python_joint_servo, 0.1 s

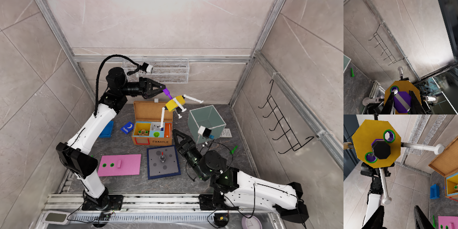R joints 72 44 44 8 38 66, 182 -73 410, 82 56 11, 26 -21 -94, 41. L joints -23 102 112 -4 67 -66, 348 -13 512, -1 -100 5, -49 5 87, 19. Camera -131 -48 905, 65 -1 -76, 0 -100 1
right.servo_j([1.262, 0.760, 0.767, 0.136, 0.661, 1.159])
right.gripper.move(0.041)
left.servo_j([-0.404, 1.782, 1.958, -0.063, 1.161, -1.151])
left.gripper.move(0.019)

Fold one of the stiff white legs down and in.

right.servo_j([1.258, 0.756, 0.764, 0.147, 0.659, 1.156])
left.servo_j([-0.404, 1.779, 1.950, -0.064, 1.159, -1.157])
left.gripper.move(0.000)
